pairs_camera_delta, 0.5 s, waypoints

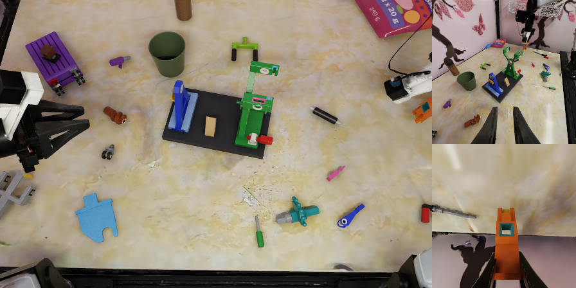R 451 -92 694, 34 39 85, -3 -90 43, 28. L -212 -38 541, 85 -28 45, 46 81 -36, 22. Camera 712, -1 -41 -91

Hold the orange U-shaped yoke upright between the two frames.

R: position x=+2 y=-7 z=-10 rotation rx=+1.4 ry=+1.1 rz=-0.5 grip=-28 | L: position x=+0 y=+0 z=+0 rotation rx=+0.0 ry=+0.0 rz=-0.1 grip=+1
